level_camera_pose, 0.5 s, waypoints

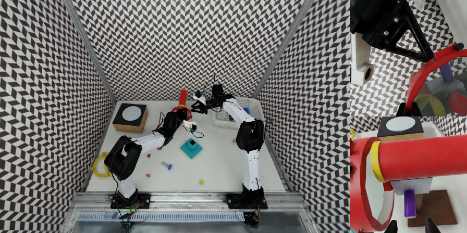R 114 698 618, -87 47 13, 17 6 98, 32. L 58 656 566, 47 13 87, -36 93 6, 7. Camera 881, 0 79 62, 100 0 0
R529674404413547513517506598032 L514664391547513587464593506007

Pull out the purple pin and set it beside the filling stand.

R522678406412547509514506599031 L515664391547513587463593506000
